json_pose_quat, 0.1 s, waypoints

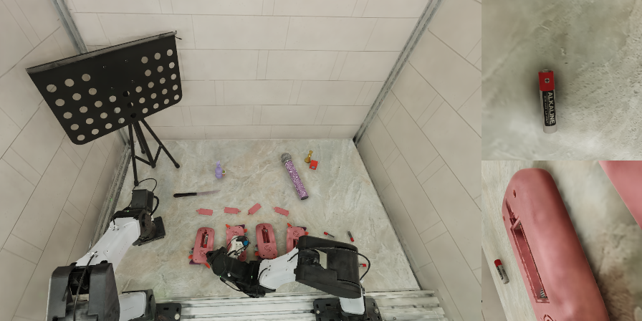R 179 127 32, 56 61 -56, -39 -41 -83, 0. L 242 327 60, 24 7 -97, 33 -94 1, 28. Camera -106 53 902, 63 -4 -78, -3 -100 3
{"right": {"position": [0.179, 0.127, 0.032], "rotation": [0.437, -0.821, 0.326, -0.169], "gripper": 0.000}, "left": {"position": [0.242, 0.327, 0.060], "rotation": [0.016, -0.978, -0.168, -0.125], "gripper": 0.028}}

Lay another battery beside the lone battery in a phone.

{"right": {"position": [0.178, 0.123, 0.026], "rotation": [0.420, -0.828, 0.330, -0.171]}, "left": {"position": [0.255, 0.341, 0.060], "rotation": [0.028, -0.971, -0.170, -0.164]}}
